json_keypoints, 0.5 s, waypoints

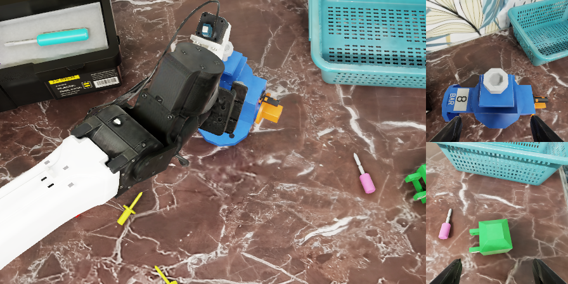R 248 -375 111, 80 11 -59, 15 -99 3, 75. L 390 5 215, 74 -31 -60, -40 -92 -1, 74. Camera 7 -2 857, 41 1 -91, 0 -100 -1
{"right": {"points": [152.0, -387.5, 181.8, 241.1, -327.8, 110.0, 255.6, -421.7, 112.8]}, "left": {"points": [301.8, 42.8, 287.4, 371.3, -37.9, 214.7, 408.9, 48.6, 215.9]}}

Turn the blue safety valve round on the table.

{"right": {"points": [151.8, -387.4, 181.2, 240.7, -327.2, 109.3, 255.3, -421.8, 112.0]}, "left": {"points": [336.9, 27.4, 258.0, 407.2, -57.3, 190.3, 446.8, 29.9, 190.1]}}
